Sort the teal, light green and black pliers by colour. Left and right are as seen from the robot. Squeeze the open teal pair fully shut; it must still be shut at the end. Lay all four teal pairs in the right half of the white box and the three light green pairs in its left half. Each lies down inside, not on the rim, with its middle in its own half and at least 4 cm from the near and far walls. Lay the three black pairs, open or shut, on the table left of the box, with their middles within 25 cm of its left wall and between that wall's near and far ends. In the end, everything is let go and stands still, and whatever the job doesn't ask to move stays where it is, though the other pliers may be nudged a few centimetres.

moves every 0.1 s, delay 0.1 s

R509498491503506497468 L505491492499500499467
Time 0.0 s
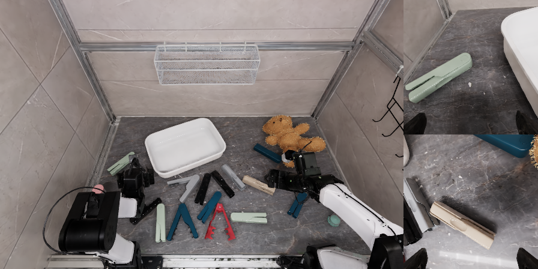C550 R572694349475584549595530497092 L425702367472547584596513525092

R518496482505513495468 L511481483498500498467
R529501471508526488483 L520478466492500495482
R536504466509536483500 L526484453484500492500
R542514464506544478500 L530505437471499490500
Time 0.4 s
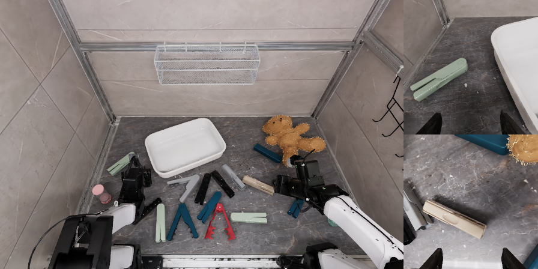C550 R575694343486582556596525487060 L430693362476547585597510522059

R551519464504550475500 L531519428461499489500
R553517467504545478500 L533526416453499488500
R552511469505538480500 L533528406449499488500
R541503479506527486500 L533528401451499489500
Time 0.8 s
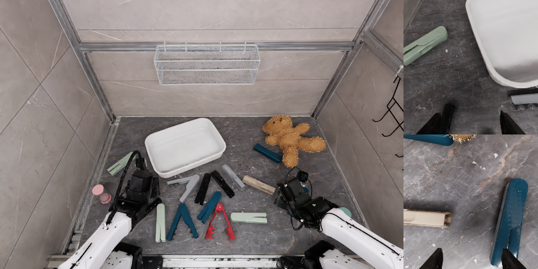C550 R584700333523580555589506454060 L443692345488571570599503514058

R527497488505517491500 L533527400454499491500
R517496494504510494500 L524524415464498494500
R512497496502505495500 L515519433473495497500
R509498496501503496500 L504510459484493499500
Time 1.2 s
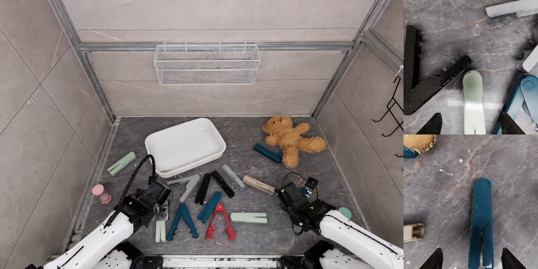C550 R590701330537576553580502441060 L456699320498593537600499507058

R508499496501502496500 L499504477491493500500
R506499496500502497500 L496501488495494500500
R504500498 L496500493496496501500
L497500494497498501500
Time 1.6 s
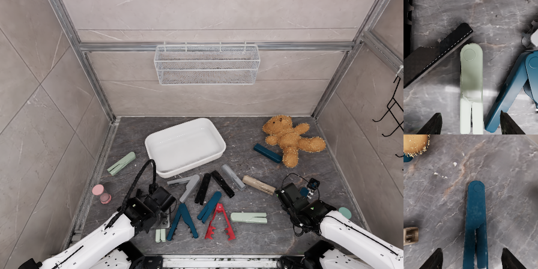C550 R592701329541575553579500439060 L457701313498596529599498512058

L497499495
L498498497
L499498499
L501498500
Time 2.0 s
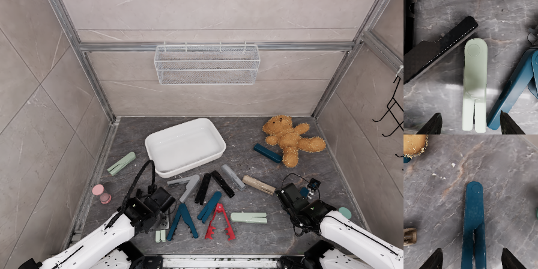C550 R592700329542574553579500438060 L456702312497596526599500514058

L502497501
L501498502
L501499501
hold
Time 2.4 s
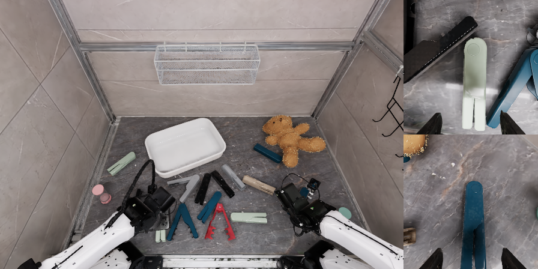C550 R592701329542574552579499438060 L456701312497596526599499514058

hold
R505504506 L503512506500501500500
R511509512 L506524511500502500500
R515514518500500500500 L505531511
R514516521 L502534507
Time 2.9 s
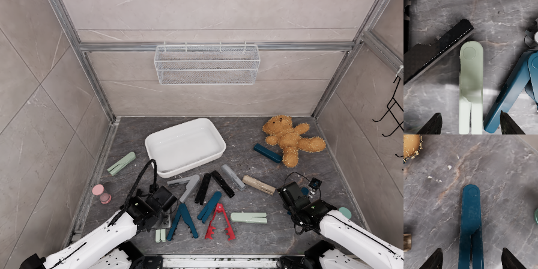C550 R594701330543574552578499437060 L457702313497596527599499513058

R507513524501497502500 L501527507
R503509525503496503500 L501522508503502498500
R498509520504496503500 L500518507503502499500
R497511515504497503500 L499515505502502499500
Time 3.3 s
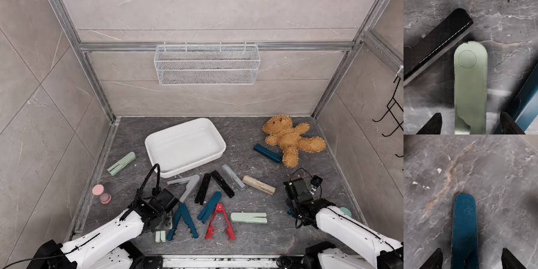C550 R600707334545575548576495435060 L457711314496597524599501513058

R496513510503497503500 L499510503
R498514508503498503500 L499507502
R499513507503498503500 L498507499
R499513506503499502500 L497507498
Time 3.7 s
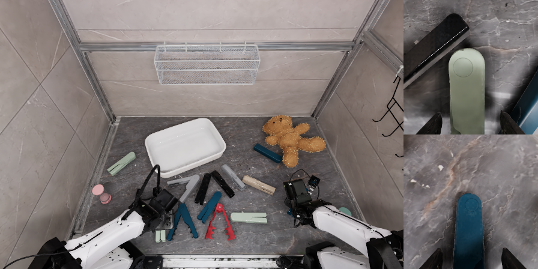C550 R600711336544575549577496437060 L457713316498596527599499512058

R499509507504499502500 L497507497
R498506508505499503500 L496507497
R498502508505499503500 L497505498
R498500507504499503500 L498503499
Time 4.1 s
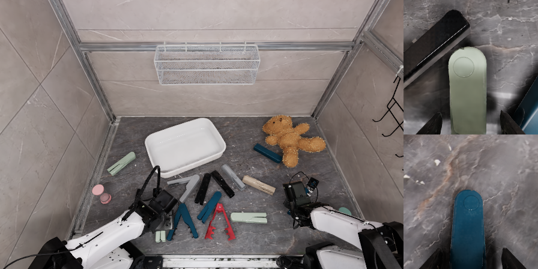C550 R600715336544575550577496437060 L457715315498596526599499511058

R498500505503499502500
R498501503
R498501502
R498501502
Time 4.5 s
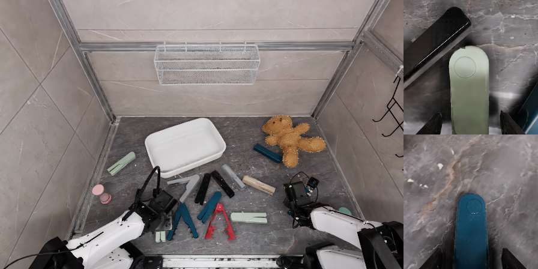C550 R600714337543574551578498437060 L457715315498596526599500511058

R498501502
R499501502
hold
hold
